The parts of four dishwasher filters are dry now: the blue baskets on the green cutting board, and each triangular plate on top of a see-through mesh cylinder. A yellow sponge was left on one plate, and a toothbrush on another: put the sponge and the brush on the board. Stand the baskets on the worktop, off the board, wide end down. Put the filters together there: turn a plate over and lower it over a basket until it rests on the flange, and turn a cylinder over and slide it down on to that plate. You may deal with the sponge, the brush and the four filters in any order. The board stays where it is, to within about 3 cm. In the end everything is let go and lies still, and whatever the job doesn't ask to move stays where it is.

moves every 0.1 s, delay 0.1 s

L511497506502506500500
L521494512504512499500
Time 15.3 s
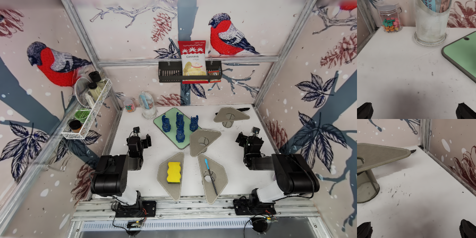C550 R609696376536533587592503461089 L433698380486537592599504513089

L543489520507524498495
L562482528511535497495
L572477532514540497493
L573475530516541497500
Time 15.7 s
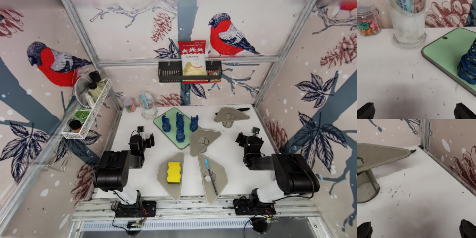C550 R609696376536533587592503461089 L446698386511534594599500489083

L564478524514535497500
L555480519512530497500
L538482512510521498500
L524485508508514499500
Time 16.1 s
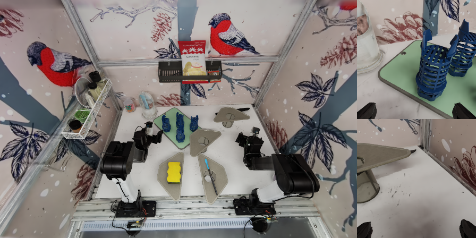C550 R609696376536533587592503461089 L461695393539525589592497460081

L514489504506508500500
L510491503505505500500
L507492504504503501500
L506493504504503501500
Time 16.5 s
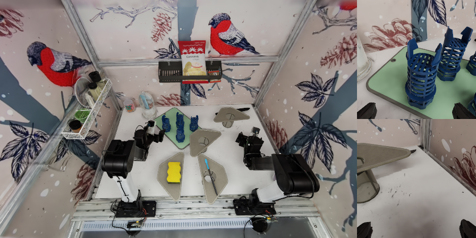C550 R609696376536533587592503461089 L463694393543522587590498456081

L506494504503503501500
L505494504503503501500
L505494503503502501500
L503497501
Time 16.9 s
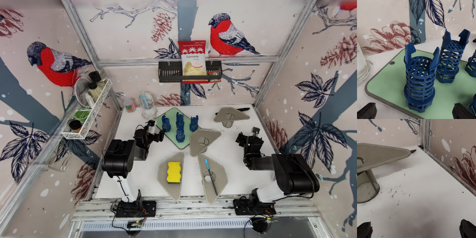C550 R609696376536533587592503461089 L465692394545520587589499454081

L502499500
hold
hold
hold
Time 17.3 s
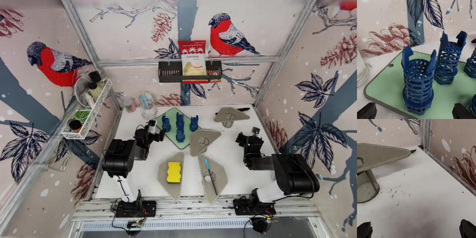C550 R609696376536533587592503461089 L465692394545520587589500454081

L503504506499500499500
L506507513498500499500
L514512524497502499500
L518514532496502499500
L520513534497503499500
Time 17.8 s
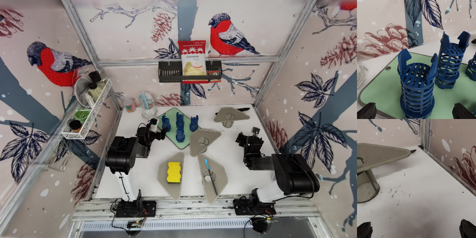C550 R609696376536533587592503461089 L469694401548519586587500451081

L520512532497503499500
L514509523498502499500
L510506516498501500500
L505505507
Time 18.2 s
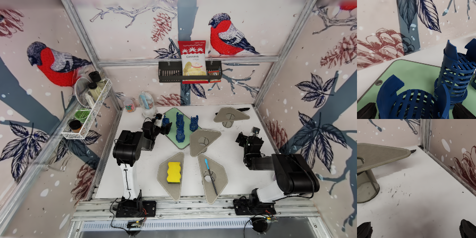C550 R609696376536533587592503461089 L475695410551518584585501448081

L501505503497500500500
L499507500496499500500
L498508500496499500500
L498508500496499500460
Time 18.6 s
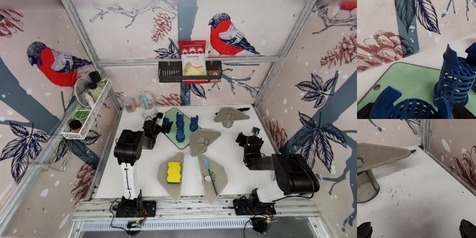C550 R609696376536533587592503461089 L476695411552518584585501447072

L498507500497499500460
L498506500497499500478
L498506500497499500492
L498506500498499500492
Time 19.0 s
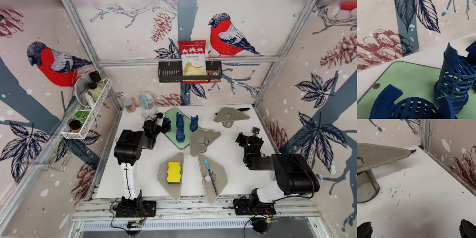C550 R609696376536533587592503461089 L476695411552518584585501447049

L498506499498499500492
L498490499499499499490
L499475498501500499490
L492467499502498499490
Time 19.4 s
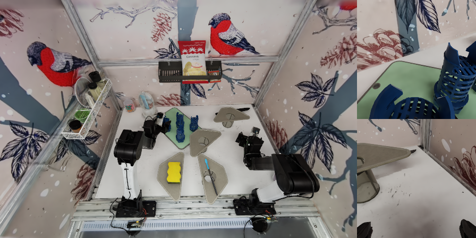C550 R609696376536533587592503461089 L476695411552519583585500447049

L486460500503496499490
L470462499506492500490
L455469498507488500490
L434477495507484500490
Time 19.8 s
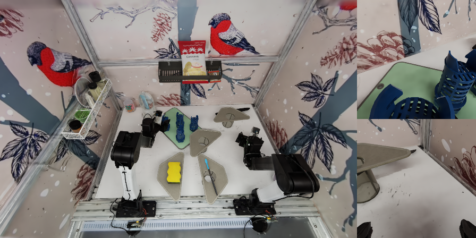C550 R609696376536533587592503461089 L471690411548520585587500451049

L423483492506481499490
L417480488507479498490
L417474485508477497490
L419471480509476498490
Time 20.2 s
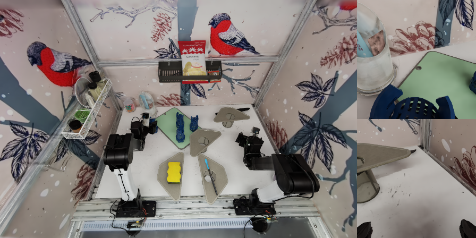C550 R609696376536533587592503461089 L445694407528524593596498472049

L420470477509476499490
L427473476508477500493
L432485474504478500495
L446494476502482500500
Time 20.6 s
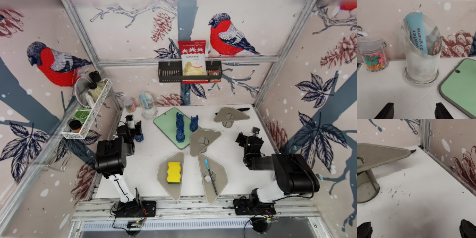C550 R609696376536533587592503461089 L421688401505519598600499495043

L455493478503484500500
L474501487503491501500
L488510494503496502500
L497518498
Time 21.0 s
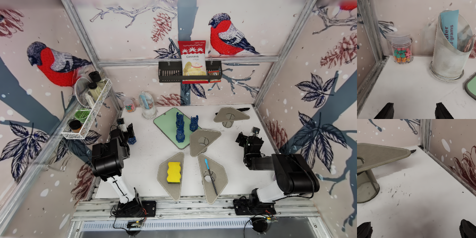C550 R609696376536533587592503461089 L411689398494517598600499506043

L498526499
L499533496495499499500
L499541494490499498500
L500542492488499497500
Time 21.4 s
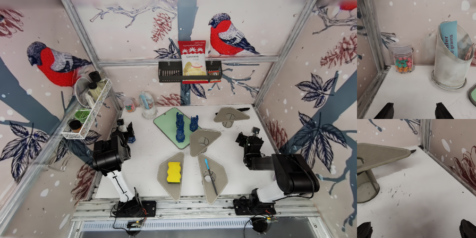C550 R609696376536533587592503461089 L410687399494507600600502506043

L500543492487499497500
L500543491486499496500
L500544491485499496500
L500544491485499496500
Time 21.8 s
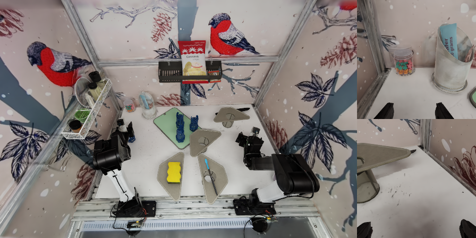C550 R609696376536533587592503461089 L410687400494505600600502506043

L500544491485499496500
L500544491485499496500
L500544491485499496500
L500544491485499496540
L500544491485499496540
L502545490484500495529
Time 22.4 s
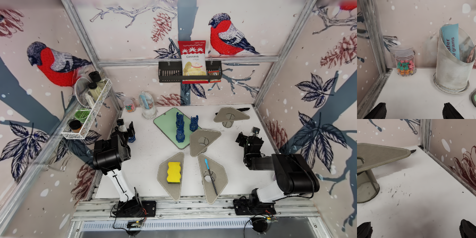C550 R609696376536533587592503461089 L409687400492505600600503508082

L503545490484500495507
L504545490484501495500
L505545490484501495500
L505545490484501495500
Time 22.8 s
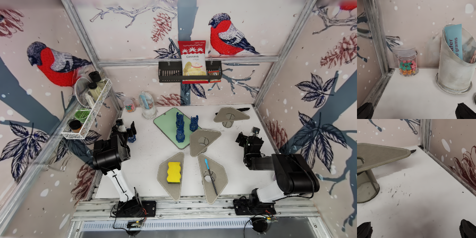C550 R609696376536533587592503461089 L408686400491505600600503508088

L505545490484501495500
L505535484486500496500
L505525478488499497500
L505524461488498496500
L505522450488496496500
L505519447490497496500
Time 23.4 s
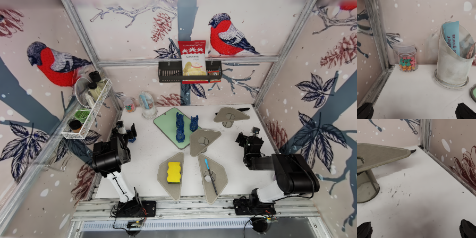C550 R609696376536533587592503461089 L410691391490513599600501510088

L504503452495497499500
L510483470501501499500
L520478483501505497500
L527482493495506494500
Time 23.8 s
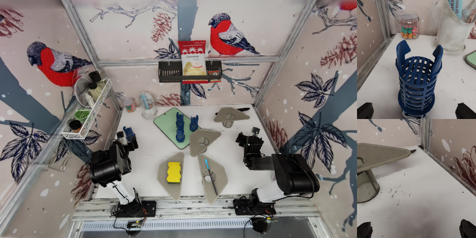C550 R609696376536533587592503461089 L413698377490527596599496511088

L532488496489506491500
L539490492484504488500
L540491489480502487500
L541492481476497485500
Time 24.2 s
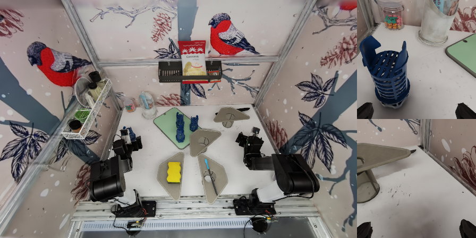C550 R609696376536533587592503461089 L425696376500541591599488505088

L542494476474492485500
L544493468472487487500
L544491461471482489500
L544484453474481493500
